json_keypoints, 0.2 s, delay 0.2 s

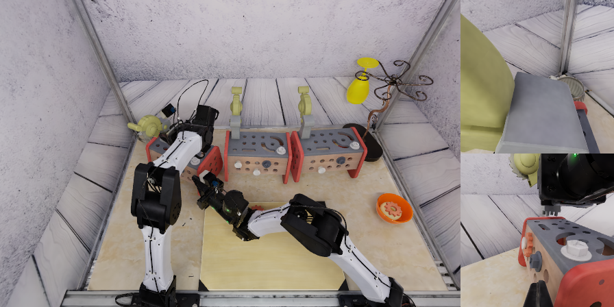R 358 237 140, 67 73 13, 74 -67 -1, 0. L 506 347 219, 45 84 -31, 87 -49 -6, 34. Camera -125 94 848, 65 2 -76, 1 -100 -2
{"right": {"points": [277.4, 148.8, 124.4, 350.1, 243.5, 140.6, 364.9, 230.0, 140.4]}, "left": {"points": [452.6, 246.8, 256.6, 530.0, 334.2, 217.7, 482.5, 360.7, 220.7]}}

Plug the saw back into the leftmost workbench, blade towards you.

{"right": {"points": [274.3, 150.8, 127.7, 345.3, 245.6, 149.4, 360.2, 232.4, 149.2]}, "left": {"points": [460.6, 245.8, 258.7, 522.6, 344.1, 227.0, 504.8, 353.2, 227.1]}}
